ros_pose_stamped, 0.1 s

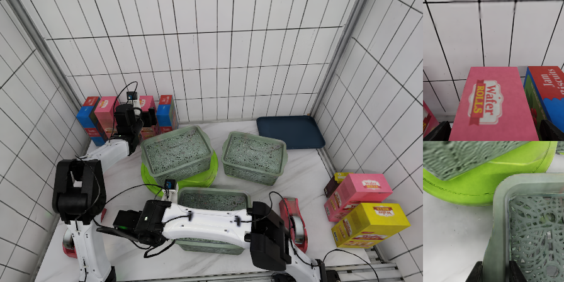R 202 100 138, 60 -10 -80, -14 -99 2, 25. L 631 248 210, 97 -4 -23, -4 -100 0, 84. Camera -94 -15 818, 66 -2 -75, -6 -100 -2
right_pose: {position: {x: 0.2021, y: 0.0997, z: 0.1383}, orientation: {x: 0.945, y: -0.063, z: 0.318, w: 0.030}}
right_gripper: {position: 0.0251}
left_pose: {position: {x: 0.6313, y: 0.2483, z: 0.2104}, orientation: {x: 0.784, y: -0.018, z: 0.620, w: 0.012}}
left_gripper: {position: 0.0842}

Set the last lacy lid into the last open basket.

right_pose: {position: {x: 0.2022, y: 0.1005, z: 0.1377}, orientation: {x: 0.946, y: -0.063, z: 0.317, w: 0.028}}
right_gripper: {position: 0.0000}
left_pose: {position: {x: 0.6384, y: 0.2504, z: 0.1924}, orientation: {x: 0.789, y: -0.025, z: 0.613, w: 0.016}}
left_gripper: {position: 0.0850}
